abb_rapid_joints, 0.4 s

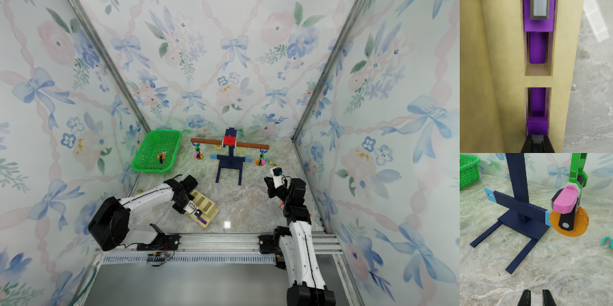R joints -8 34 27 -19 -34 -12, 258 -246 209, 81 44 -37, 46 -89 -5, 10. L joints -35 79 44 -55 0 88, 165 185 49, -2 0 -100, -83 55 1, 8. Camera -121 -56 898, 63 0 -78, 0 -100 0
T_ROB_R: MoveAbsJ [-7.9,34.2,27.1,-18.5,-33.7,-12.2], vmax, fine, tool0;
T_ROB_R: g_MoveTo 9.8;
T_ROB_L: MoveAbsJ [-35.4,79.0,43.8,-55.1,0.2,88.1], vmax, fine, tool0;
T_ROB_L: g_MoveTo 7.5;

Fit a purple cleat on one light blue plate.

T_ROB_R: MoveAbsJ [7.0,66.9,23.5,23.7,-61.8,-16.4], vmax, fine, tool0;
T_ROB_R: g_MoveTo 30.2;
T_ROB_L: MoveAbsJ [-35.8,76.6,49.0,-63.3,0.2,88.0], vmax, fine, tool0;
T_ROB_L: g_MoveTo 0.0;
